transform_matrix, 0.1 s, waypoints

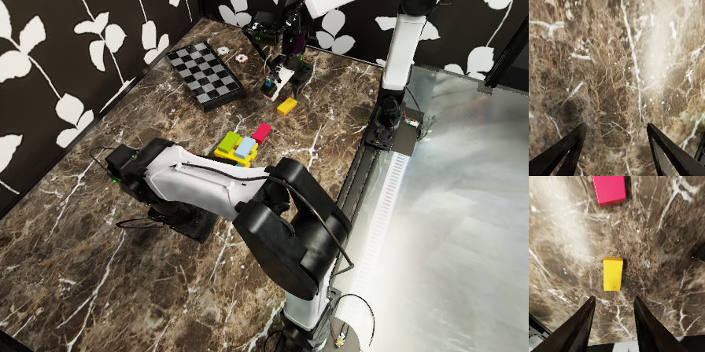R 279 -254 60, 0 0 -100, 97 -23 0, 50. L 291 235 98, -1 -17 -99, -100 1 1, 79. Camera 27 455 740, 24 -51 -83, -91 -42 0
right matrix: 0.230 0.973 0.004 0.279 0.973 -0.230 -0.002 -0.254 -0.001 0.004 -1.000 0.060; gripper: 0.050
left matrix: -0.011 -1.000 -0.013 0.291 -0.986 0.014 -0.167 0.235 0.168 0.011 -0.986 0.098; gripper: 0.079

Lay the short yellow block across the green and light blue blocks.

right matrix: 0.265 0.964 -0.007 0.277 0.964 -0.265 -0.003 -0.244 -0.005 -0.006 -1.000 0.019
left matrix: -0.006 -1.000 -0.012 0.292 -0.986 0.008 -0.164 0.235 0.164 0.011 -0.986 0.098; gripper: 0.080
